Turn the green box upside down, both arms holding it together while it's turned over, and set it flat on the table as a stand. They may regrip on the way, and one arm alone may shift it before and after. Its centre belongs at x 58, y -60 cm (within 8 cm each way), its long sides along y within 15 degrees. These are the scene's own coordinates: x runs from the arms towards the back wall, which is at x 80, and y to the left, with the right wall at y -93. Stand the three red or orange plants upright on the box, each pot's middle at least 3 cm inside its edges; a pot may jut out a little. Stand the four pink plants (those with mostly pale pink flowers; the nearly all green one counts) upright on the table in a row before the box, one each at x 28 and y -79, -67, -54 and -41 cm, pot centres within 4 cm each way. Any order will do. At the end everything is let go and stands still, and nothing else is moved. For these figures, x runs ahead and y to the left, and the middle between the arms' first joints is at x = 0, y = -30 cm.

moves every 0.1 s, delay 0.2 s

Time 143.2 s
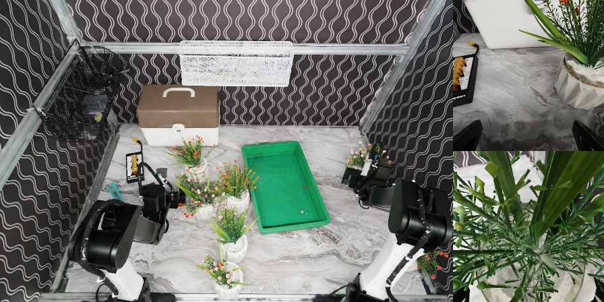C551 R632715398526558577595501467098 L447709382500541591600504498099

R502505506
R500504502
R499504499
R499504499
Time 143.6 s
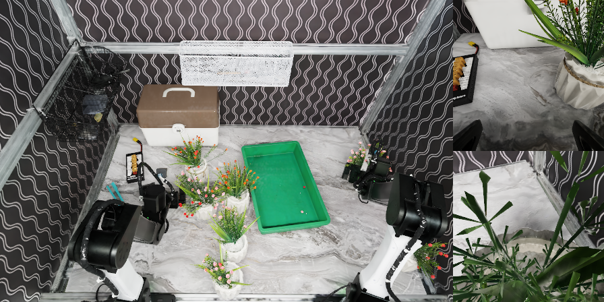C551 R634715402526557578595501467098 L447709382500541591600504498099

R499504499
R499504499
R499503499499500501494
R500502499499500501494
R500501500499500501488
R500501500499500501488
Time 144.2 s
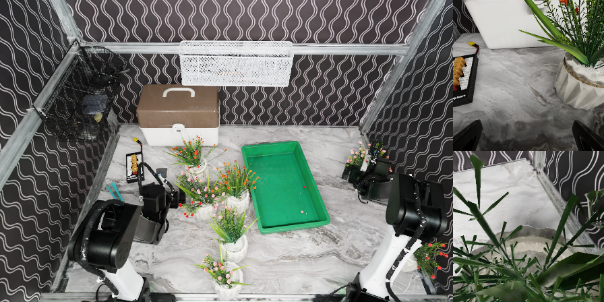C551 R634716402526558577595501467093 L447709382500541591600504498099

R500501499499500500488
R500501499499500500494
R500501499500501500494
R500499497498501501494
